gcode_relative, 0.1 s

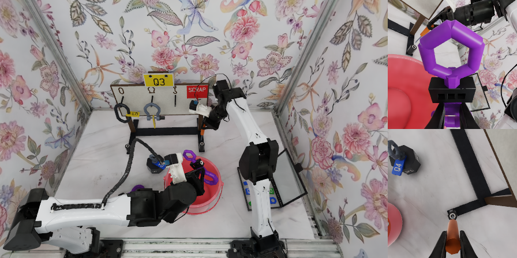R 459 -104 198, 17 47 -86, 95 -31 1, 16. L 190 -78 274, 81 -49 -32, -14 -69 71, 20. Camera -130 -55 880, 64 0 -77, 0 -100 1

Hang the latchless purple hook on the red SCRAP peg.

T1 G91 G1 X2.1 Y0.1 Z-2.6 A-0.3 B-0.1 C0.4 S0.0
T2 G91 G1 X0.0 Y0.0 Z0.0 A0.0 B0.0 C0.0 S0.0
